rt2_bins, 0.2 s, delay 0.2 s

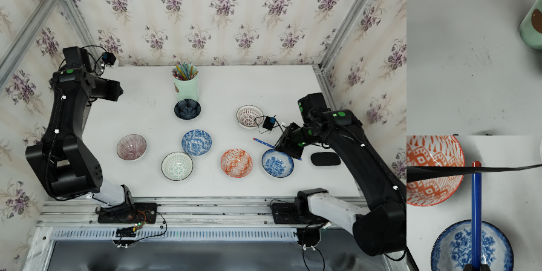R 187 -216 144, 19 37 -91, 89 -45 1, 5. L 375 344 223, 61 -16 -78, -26 -97 0, 18. Camera -179 29 818, 52 1 -85, 0 -100 -1

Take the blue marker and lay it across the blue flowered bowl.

0 126 126 124 126 129 127 255 128 128 128 128 128 128 205
